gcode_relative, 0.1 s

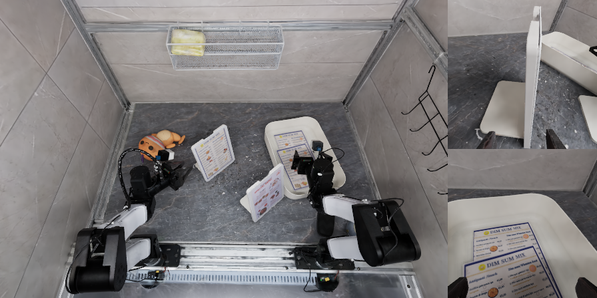R 372 -287 122, 94 -8 -33, -6 -100 5, 94. L 298 198 148, 69 -68 -24, -62 -73 29, 44. Camera -104 28 932, 52 3 -85, 2 -100 -2

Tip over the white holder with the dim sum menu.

T2 G91 G1 X-0.4 Y-2.7 Z0.4 A-0.4 B0.0 C-0.7 S44.3
